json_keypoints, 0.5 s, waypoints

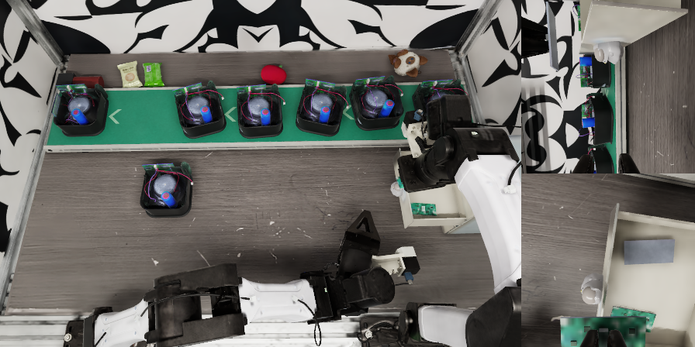R 292 -316 154, 23 -2 -97, 14 -99 6, 5. L 220 -221 104, 91 -34 -22, -22 2 -97, 16. Camera -17 -20 881, 41 2 -91, -1 -100 -2
{"right": {"points": [264.1, -313.5, 270.3, 290.4, -303.8, 152.9, 294.0, -328.5, 154.4]}, "left": {"points": [110.6, -180.0, 129.6, 216.2, -220.8, 86.1, 224.3, -221.5, 121.5]}}

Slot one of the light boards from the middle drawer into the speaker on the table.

{"right": {"points": [267.1, -294.2, 282.9, 286.2, -288.7, 164.1, 289.9, -309.2, 165.6]}, "left": {"points": [123.3, -203.2, 134.6, 228.0, -253.9, 99.9, 234.2, -252.5, 135.9]}}
